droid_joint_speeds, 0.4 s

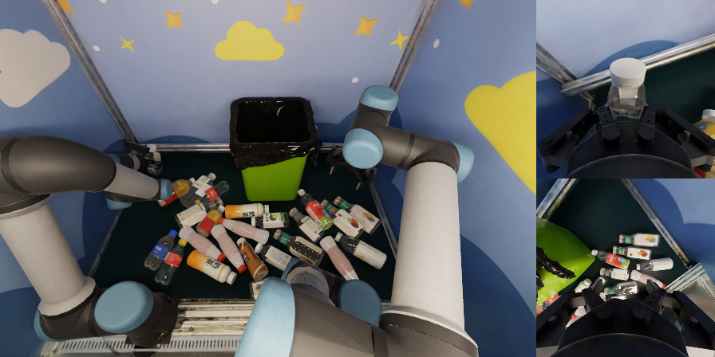R joints -205 -116 115 -90 -90 17, 337 -313 312, 2 0 -100, -67 -74 -1, 85. L joints -175 -64 125 -197 -98 21, 613 459 105, 73 -7 -68, -26 -95 -17, 52. Camera -130 -64 880, 64 -1 -77, 0 -100 1

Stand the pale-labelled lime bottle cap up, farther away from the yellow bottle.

[0.00, 0.00, 0.00, 0.00, 0.00, 0.00, 0.00, 0.04, 0.11, -0.06, -0.12, -0.09, -0.12, 0.85]
